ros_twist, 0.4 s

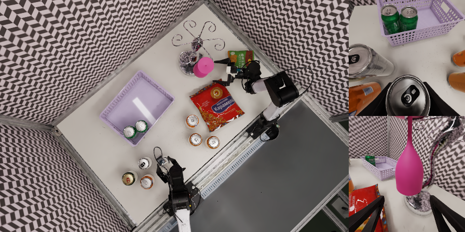R 372 -263 133, 72 70 -2, 69 -70 19, 89. L 202 237 122, 70 -8 -71, -10 -99 1, 58. Camera 210 164 1382, 10 -9 -99, -66 -75 0

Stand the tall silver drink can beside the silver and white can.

right_twist: {linear: {x: 0.023, y: -0.011, z: -0.002}, angular: {x: 0.03, y: -0.06, z: 0.00}}
right_gripper: {position: 0.090}
left_twist: {linear: {x: -0.011, y: 0.010, z: -0.024}, angular: {x: 0.05, y: 0.10, z: 0.01}}
left_gripper: {position: 0.017}
